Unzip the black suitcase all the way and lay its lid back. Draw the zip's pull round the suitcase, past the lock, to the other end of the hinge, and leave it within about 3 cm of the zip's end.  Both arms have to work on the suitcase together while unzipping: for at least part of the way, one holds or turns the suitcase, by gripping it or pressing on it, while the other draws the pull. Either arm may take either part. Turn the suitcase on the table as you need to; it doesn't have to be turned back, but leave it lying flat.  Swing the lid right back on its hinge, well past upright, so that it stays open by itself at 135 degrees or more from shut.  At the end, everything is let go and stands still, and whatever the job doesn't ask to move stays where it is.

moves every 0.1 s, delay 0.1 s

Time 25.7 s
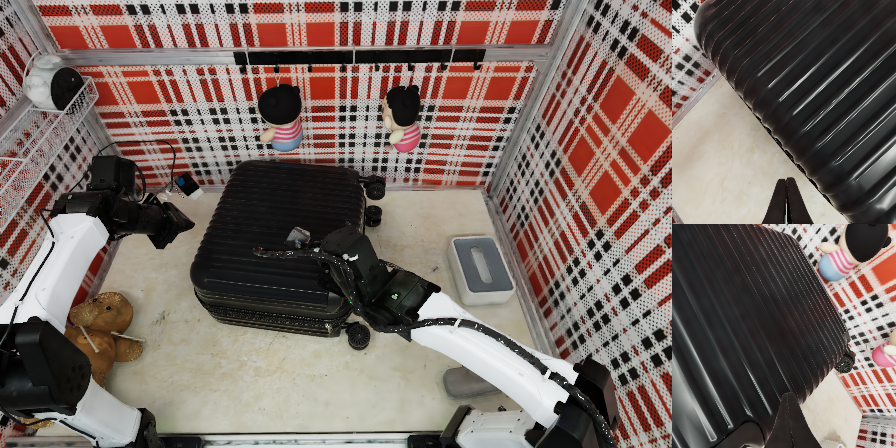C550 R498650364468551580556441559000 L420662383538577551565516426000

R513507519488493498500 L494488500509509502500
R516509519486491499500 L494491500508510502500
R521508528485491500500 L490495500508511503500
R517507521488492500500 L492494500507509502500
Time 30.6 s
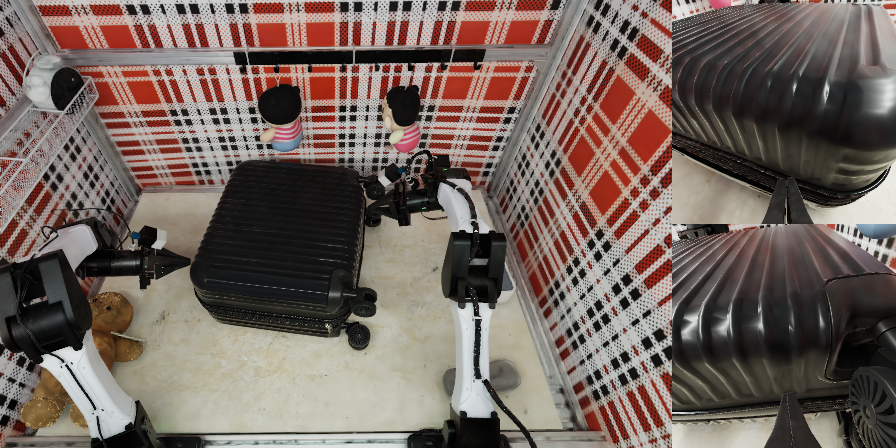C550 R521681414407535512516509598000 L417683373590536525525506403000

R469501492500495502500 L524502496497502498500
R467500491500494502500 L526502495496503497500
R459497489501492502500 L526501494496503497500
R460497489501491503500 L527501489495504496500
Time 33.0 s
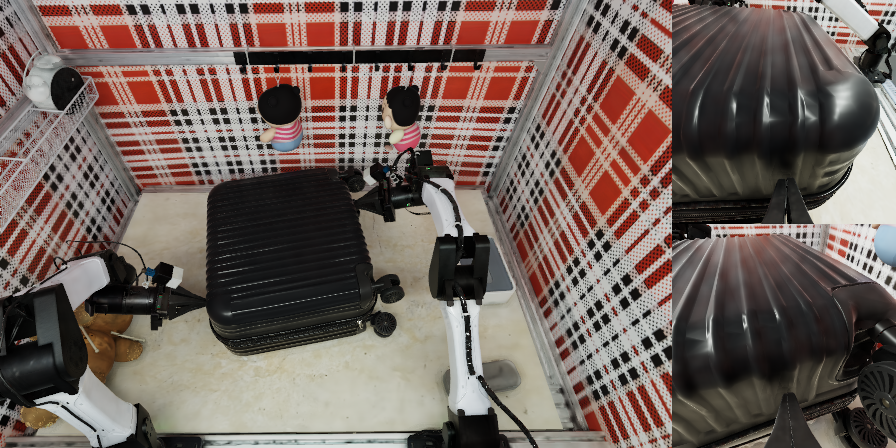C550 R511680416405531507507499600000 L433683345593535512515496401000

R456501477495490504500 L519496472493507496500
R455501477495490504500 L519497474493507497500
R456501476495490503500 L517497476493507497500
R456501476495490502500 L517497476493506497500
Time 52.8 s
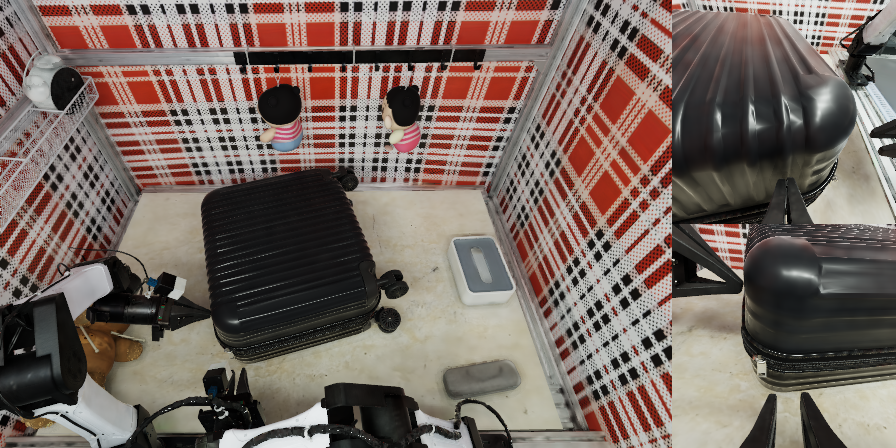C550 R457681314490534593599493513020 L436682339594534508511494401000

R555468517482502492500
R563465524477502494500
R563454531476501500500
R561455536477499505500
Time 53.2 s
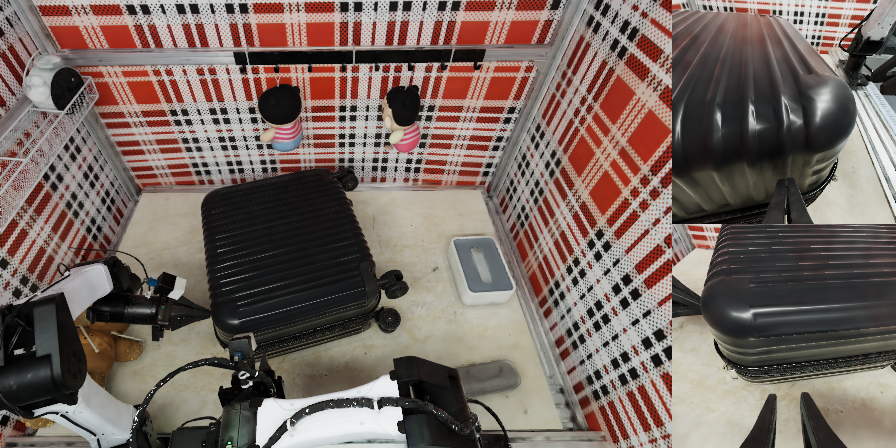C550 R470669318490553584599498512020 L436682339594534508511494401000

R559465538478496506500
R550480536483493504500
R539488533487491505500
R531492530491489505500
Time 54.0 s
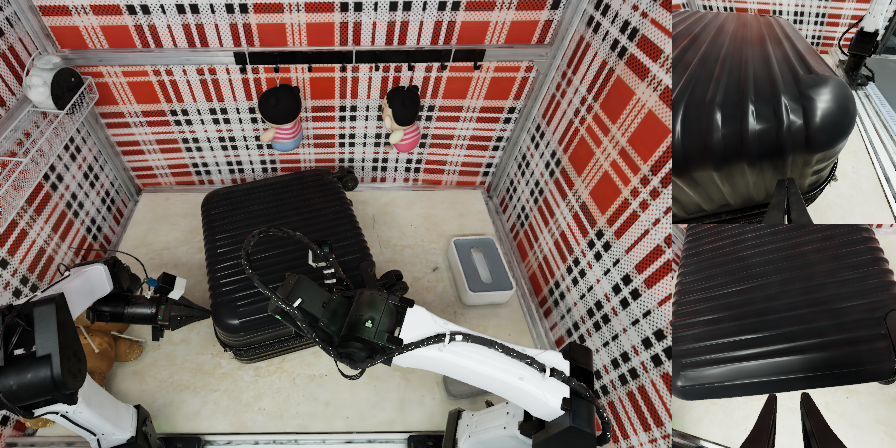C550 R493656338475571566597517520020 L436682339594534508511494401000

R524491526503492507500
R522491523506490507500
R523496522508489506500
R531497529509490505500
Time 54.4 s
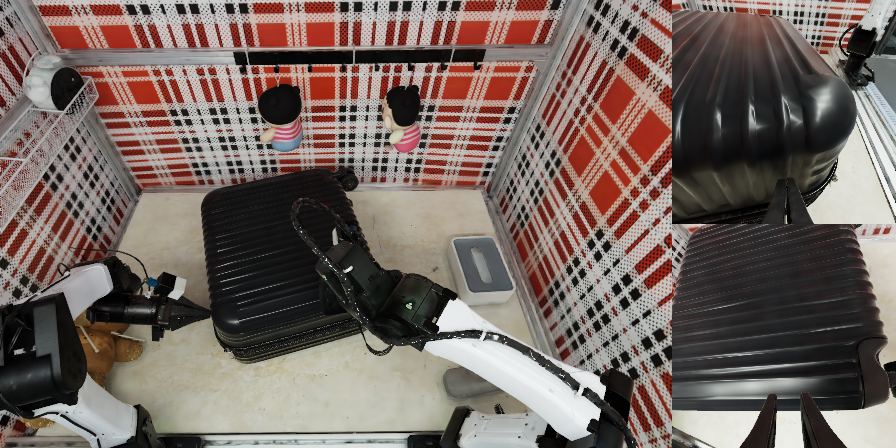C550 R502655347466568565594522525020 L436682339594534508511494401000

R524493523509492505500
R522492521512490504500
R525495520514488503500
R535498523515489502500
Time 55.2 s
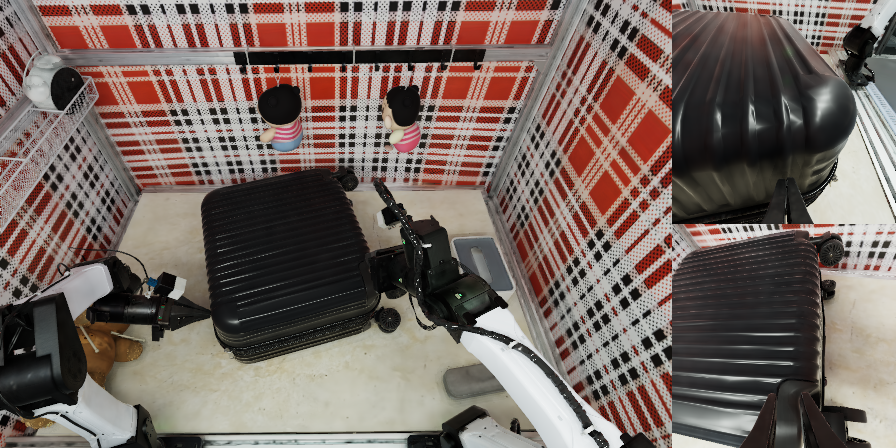C550 R522657361456557570590520540020 L436682339594534508511494401000

R528500511515492498500
R524501507516489498500
R527503504517487497500
R537509505518488496500
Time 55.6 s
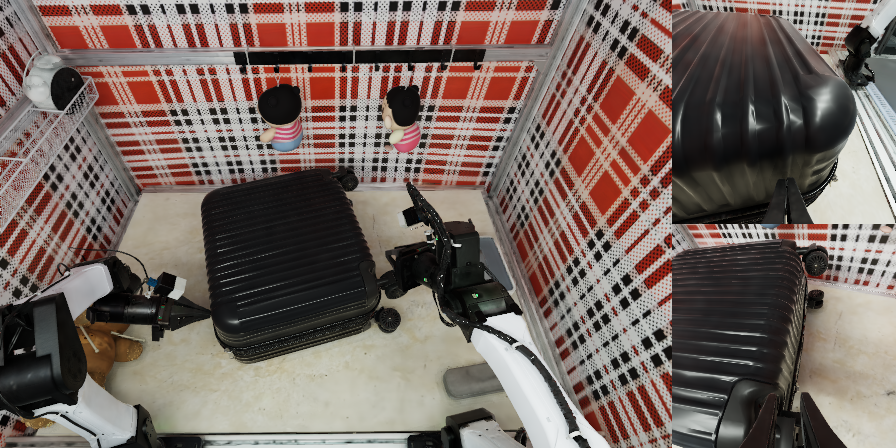C550 R533660365454551572588515546020 L436682339594534508511494401000

R528505502516490496500
R519509496515486497500
R516515493515484497500
R520522492513485498500
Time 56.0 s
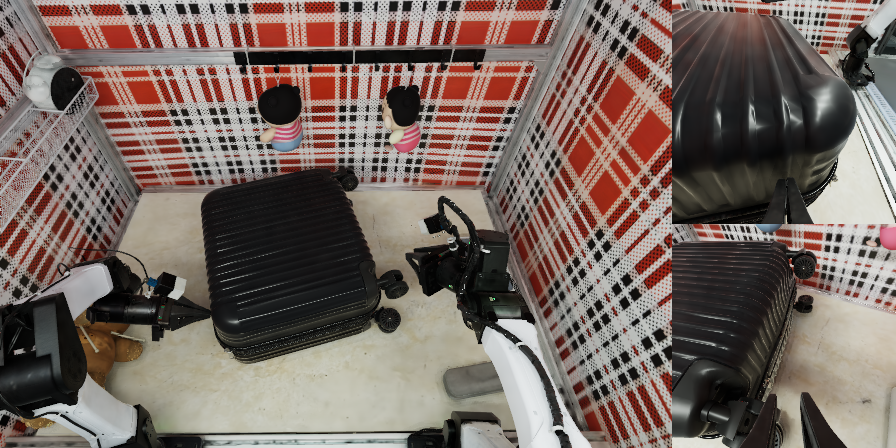C550 R542664365449545573584507554020 L436682339594534508511494401000

R517522492512486498500
R508517490511487499500
R503513488510488500500
R501511488508490501500
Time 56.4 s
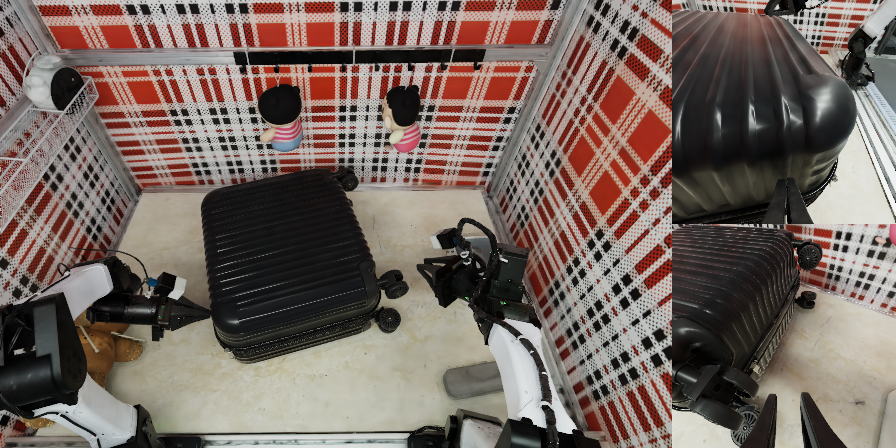C550 R547672364442542570578503563020 L436682339594534508511494401000

R502511489507492501500
R502510490506494501500
R502510490505495502500
R503510491504496502500
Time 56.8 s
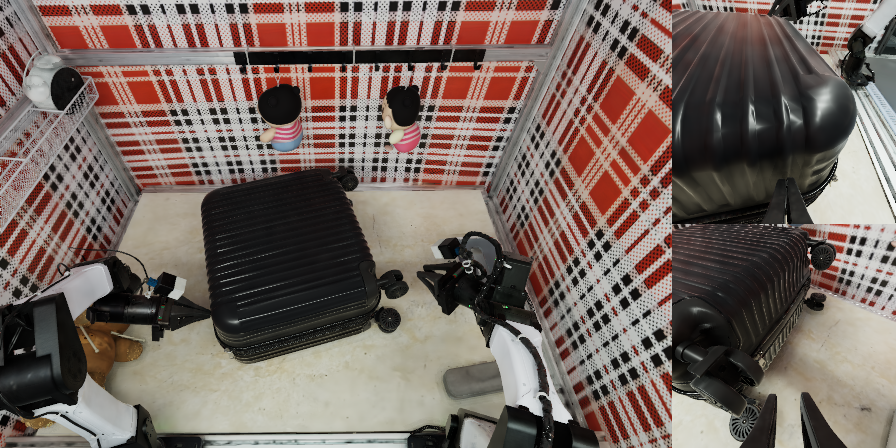C550 R547675362437539567573501568020 L436682339594534508511494401000

R503510491503496502500
R503510491503497502500
R503508492503498501500
R502506492
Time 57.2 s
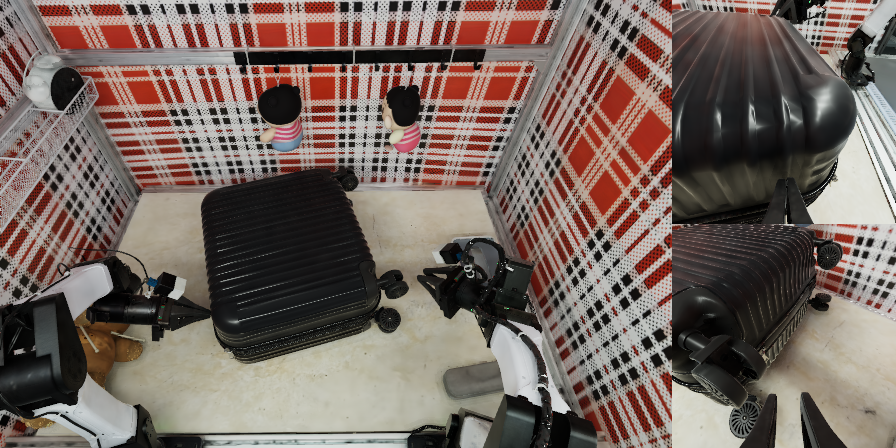C550 R547677361434537566571501570020 L436682339594534508511494401000

R502504494
R503504494
R503504494
R503504494
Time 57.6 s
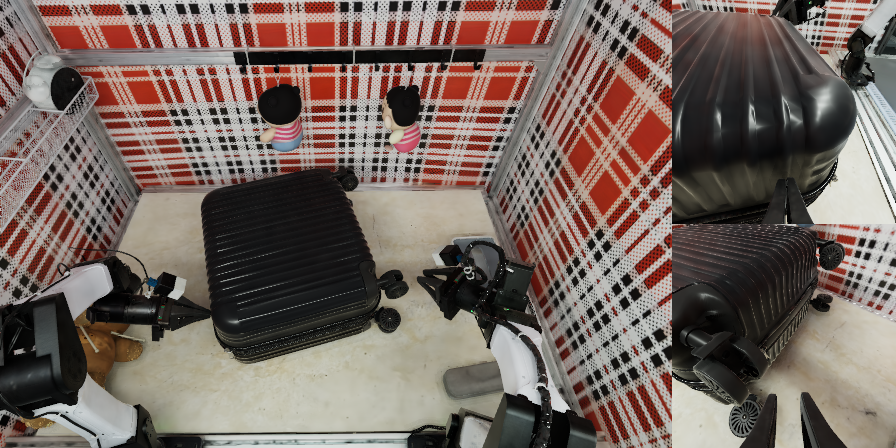C550 R547677361434537566571500571020 L436682339594534508511494401000

R502502495
R501499497
R500497499
R500498500
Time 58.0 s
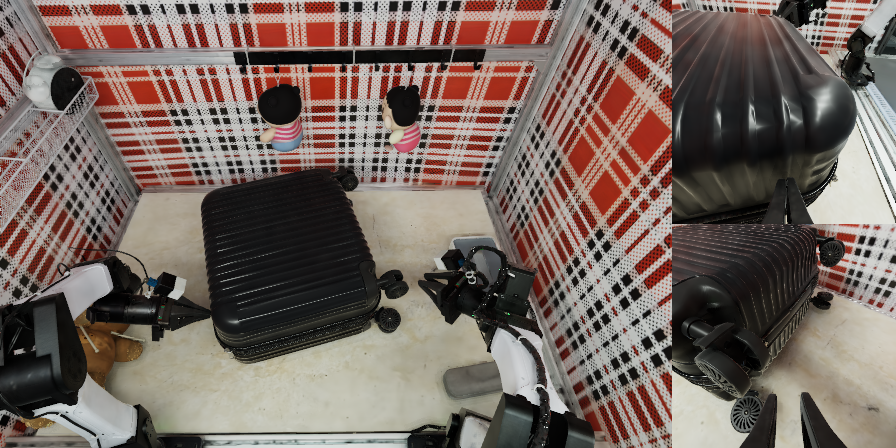C550 R548678360434536566571500571020 L436682339594534508511494401000

hold
hold
hold
L500500500500497500500
L501501501500493500500
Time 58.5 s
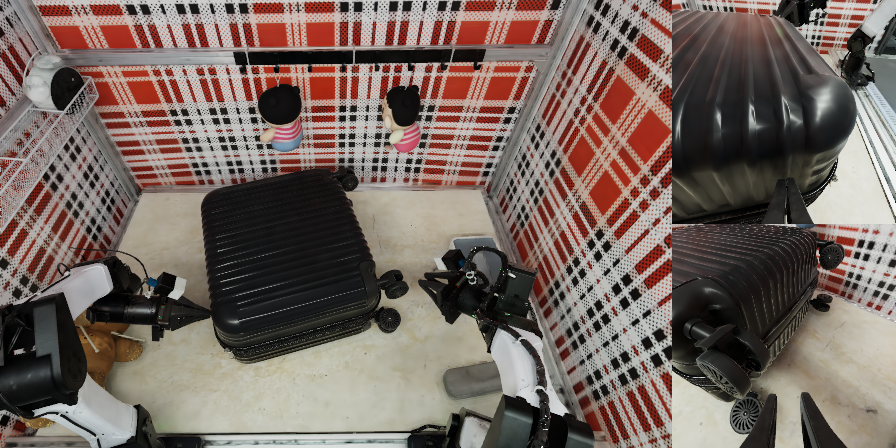C550 R548678360434535566571500571020 L436682339594534508511494401000

L501501501501490500500
L501501502500489500500
L501501505500488499500
L500501508500487499500
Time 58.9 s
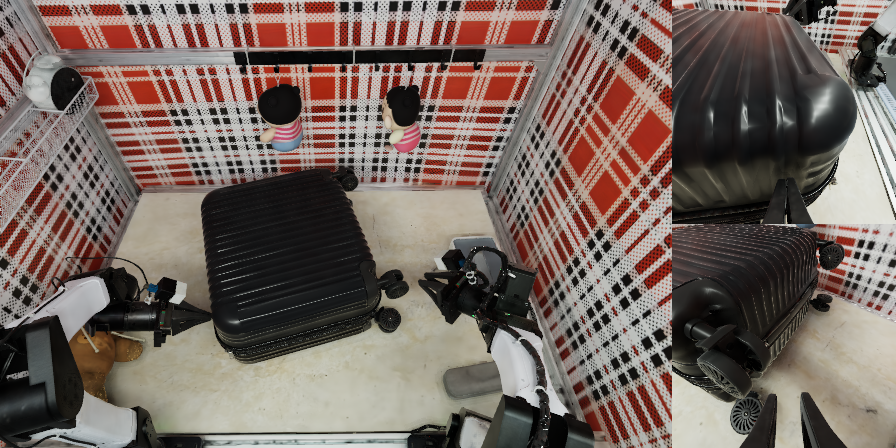C550 R548678360434535566571500571020 L437682338592535517520496402000

L500501508500486498500
L499501509499485498500
L499501509499483498500
L499500510499482498500
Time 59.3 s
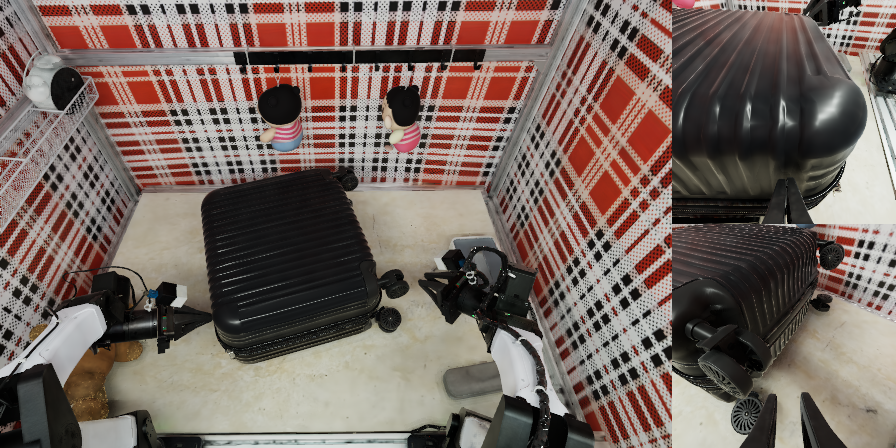C550 R548678360434535566571500571020 L437682338589534531534497406000

L499500511500480499500
L500500512499478499500
L506499510499488499500
L510497507500497499500
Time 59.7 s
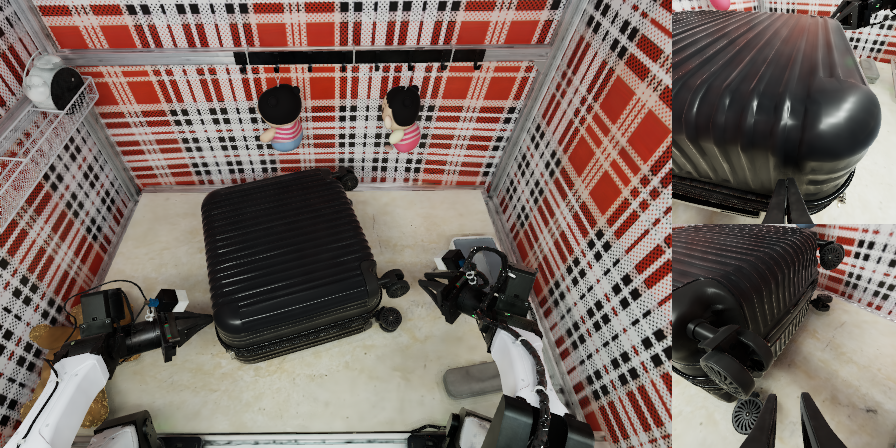C550 R548678360434535566571500571020 L438682337581534547550500413000

L512495505500503498500
L516493504502506499500
L518491505505507500500
L516489505508507500500
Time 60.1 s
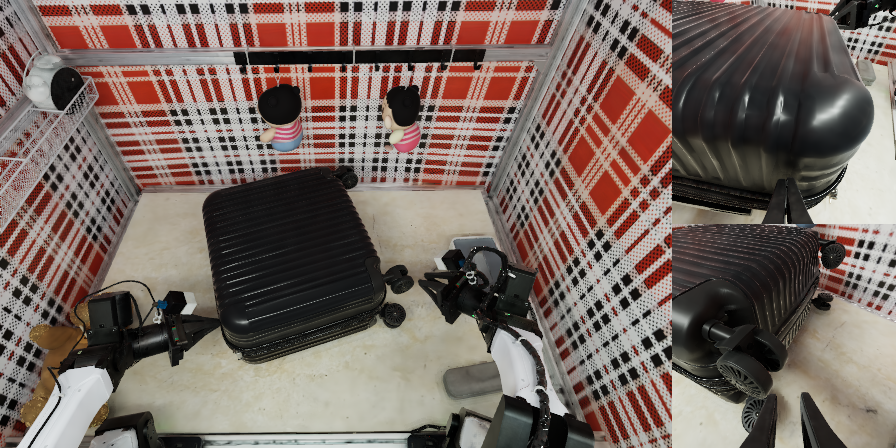C550 R548678360434535566571500571020 L443683335584535541545494411000

L515489506509506500500
L517489507510507500500
L519489509510507501500
L518489510511506501500
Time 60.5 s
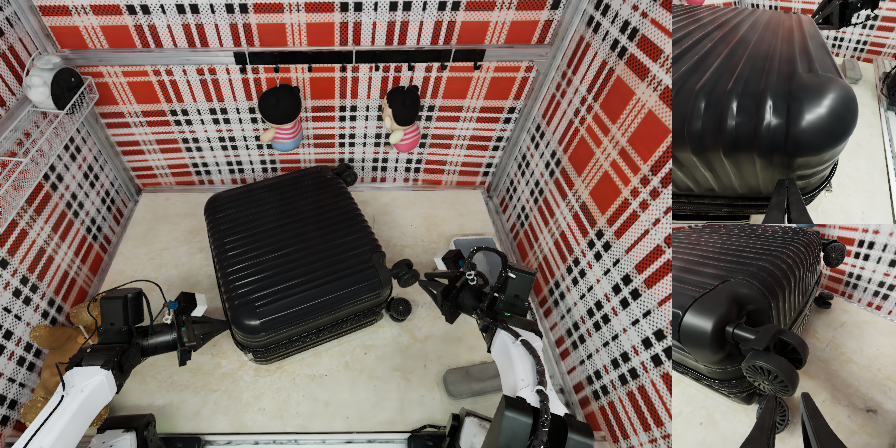C550 R548678360434535566571500571020 L448682333587535534538496407000

L518489512512505502500
L517489514513503502500
L517488515514503502500
L518488517514502502500
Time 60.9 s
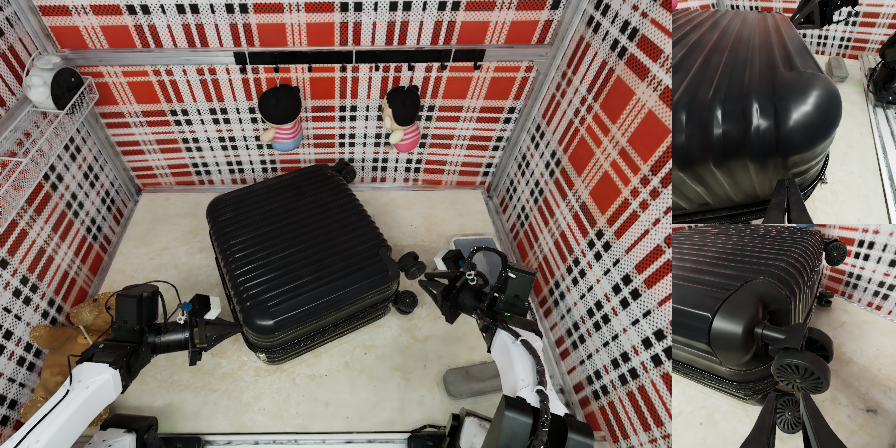C550 R548678360434535566571500571020 L455682332589535527530499404000

L516487517514501502500
L520485521516502502500
L518483522517500501500
L522480526519499500500
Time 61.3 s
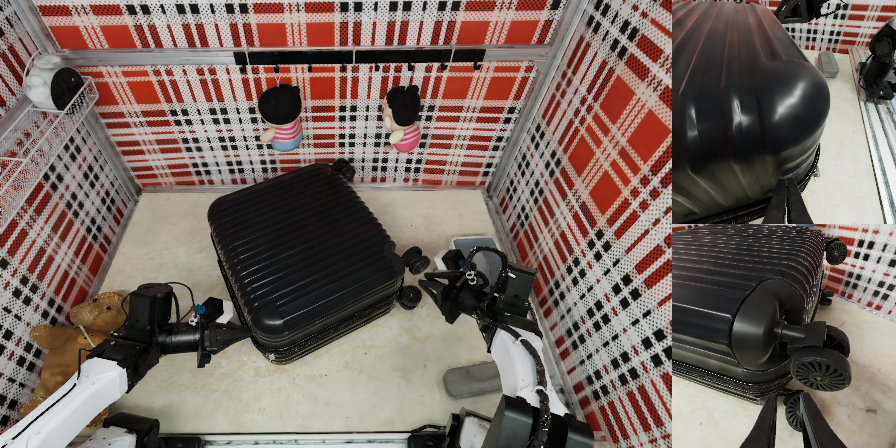C550 R548678360434535566571500571020 L460684330590538521523499403000

L518476527519498500500
L517475529520497499500
L523470535523497499500
L518470535522495498500
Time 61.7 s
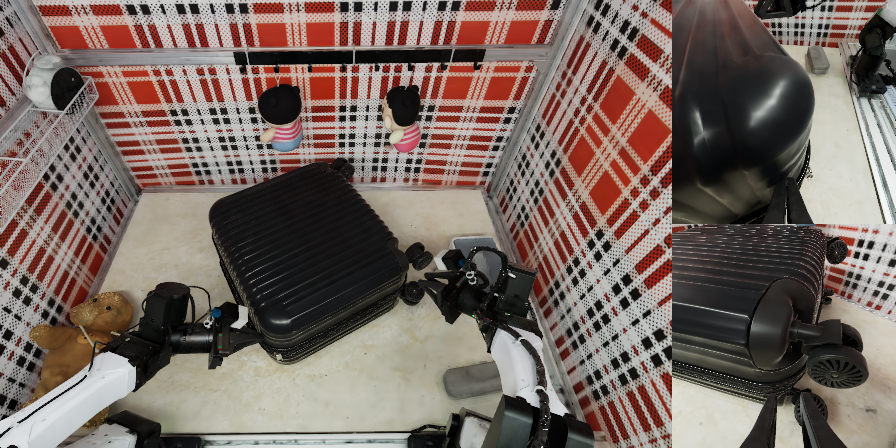C550 R548678360434536566571500571020 L465686328591540515516500401000

L519469539522493498500
L520467542523492497500
L521465545524491496500
L519463547525490495500
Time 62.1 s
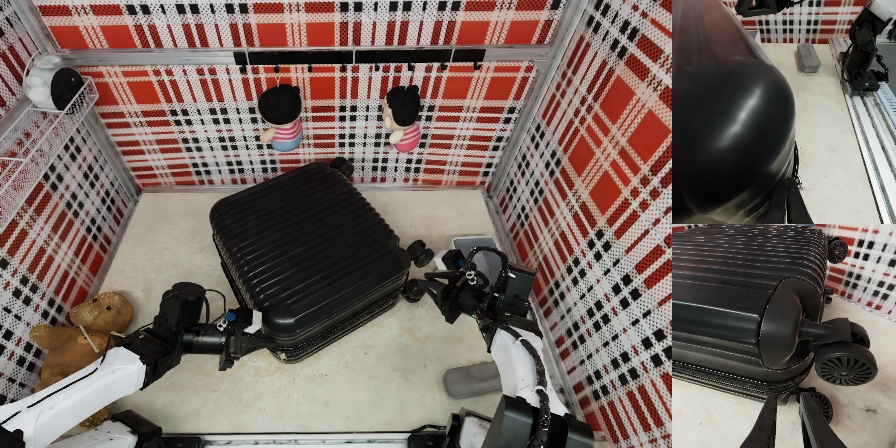C550 R548678360434536566571500571020 L471688326590542510510502400000

L517460548525488495500
L517459549526488494500
L511458549525487494500
L511457550525487493500
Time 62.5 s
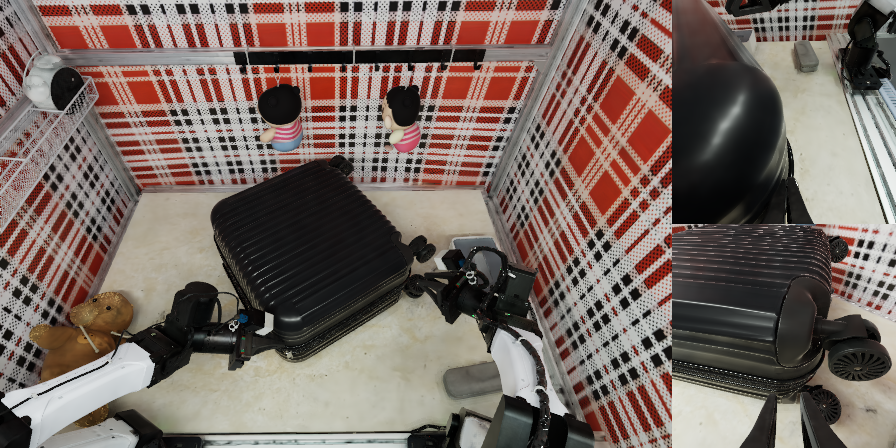C550 R548678360434536566571500571020 L475688326590544509508505400000

L512456550525487492500
L514456551525487492500
L512456551524487492500
L511455551524486492500
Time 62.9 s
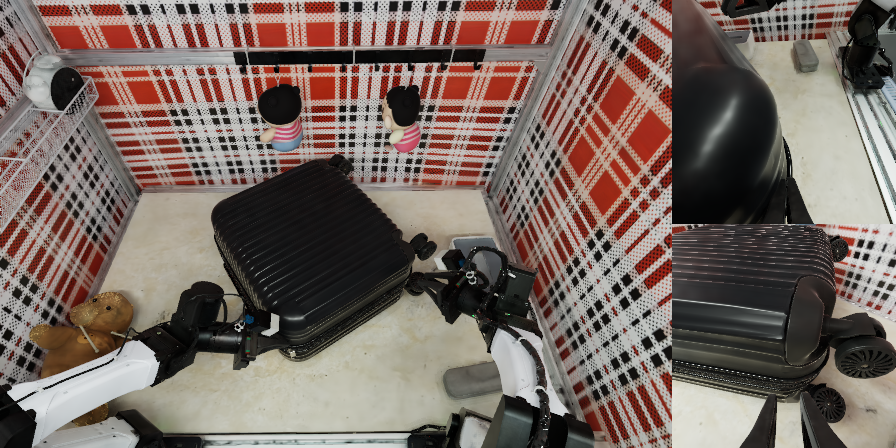C550 R548678360434536566571500571020 L477688326589544509506506400000

L512455552524486491500
L513454552525486491500
L514454553525486491500
L511454553524486491500
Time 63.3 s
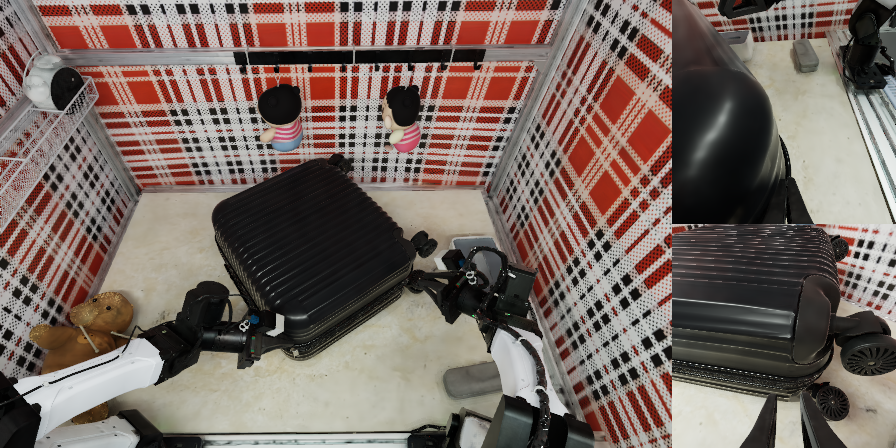C550 R548678360434536566571500571020 L479689327589545509506508400000

L509453552524486490500
L508454551523486490500
L508454550523486490500
L500500500500500500500
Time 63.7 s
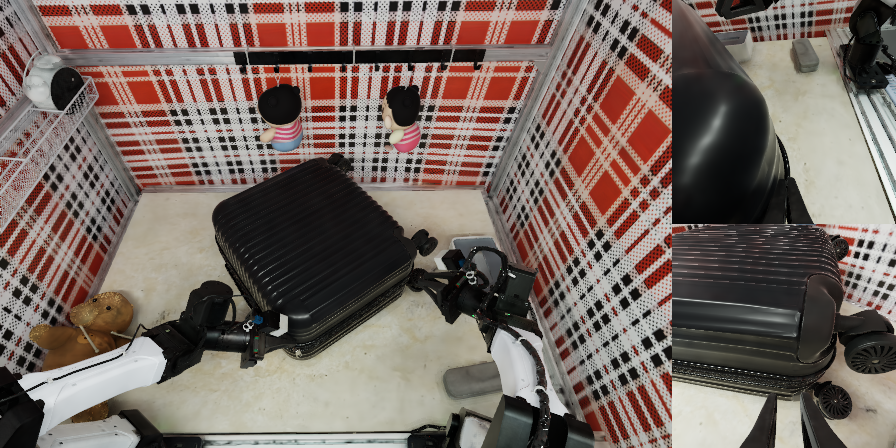C550 R548678360434536566571500571020 L480689327589545509505508400000

hold
L499499504
L500495508503498498500
L501492511505498497500
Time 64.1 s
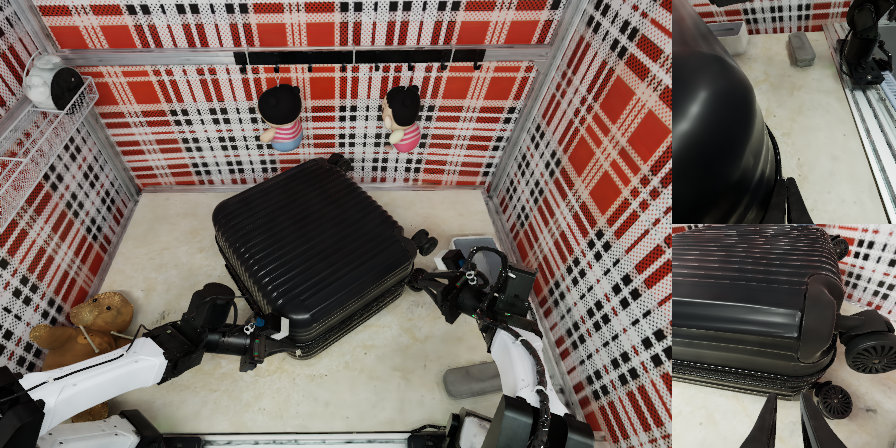C550 R548678360434536566571500571020 L480691325587548506504505400000

L501491511505498497500
L501490512505497497500
L501490511505498497500
L502491510505498497500
L502492509504498497500
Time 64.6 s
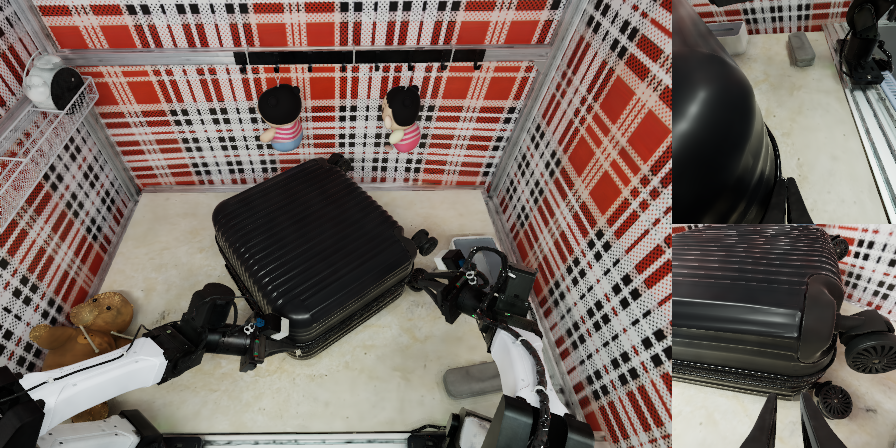C550 R548678360434536566571500571020 L480690325588547507505506400000

L501493508503498498500
L500496506
L500498504
L500499502
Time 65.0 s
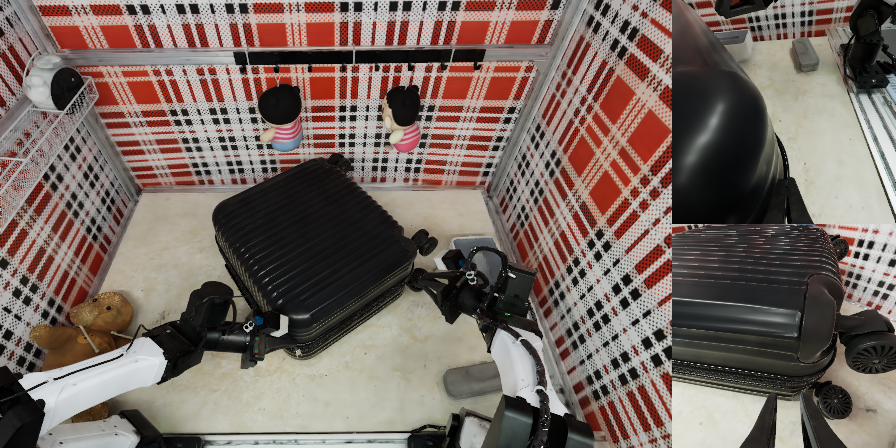C550 R548678360434536566571500571020 L480689327589545509505509401000

L500499502
L500499502
hold
hold
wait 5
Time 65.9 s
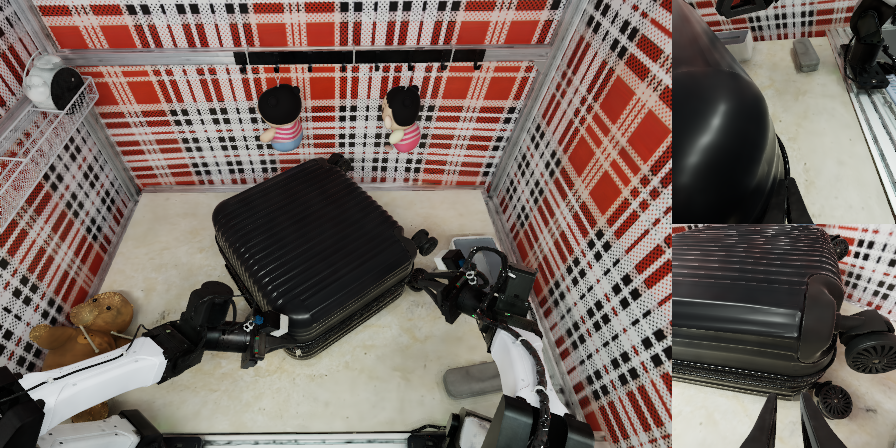C550 R548678360434536566571500571020 L480689327589545509506508400000

hold
R498502497498496500480 L487493499501500501527
R495505494495493501480 L473487496500500502527
R495504495496493501493 L471486497501499502519
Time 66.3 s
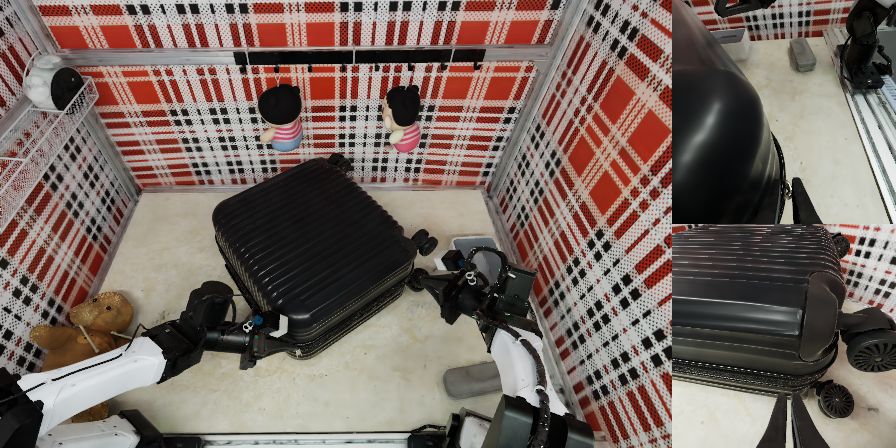C550 R547680359433538564570503571000 L478688325589546505504505400026

R495498496498492501500 L485497491501497507500
R494495496500492501500 L502516473496499513500
R495493497500492501500 L508526467493500516500
R494495496499492502500 L507532461491497520500
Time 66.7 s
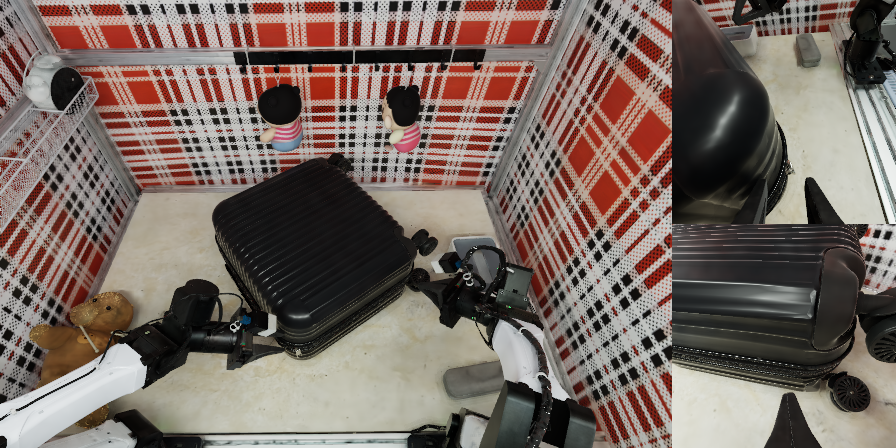C550 R546682357430541558566507575000 L476686322585552510506509401027

R493496495499490503500 L504535463492492524500
R492496493498490504500 L503533469496487525500
R491496493498489504500 L500530479500482524500
R491495492498490504500 L496526494503476521500
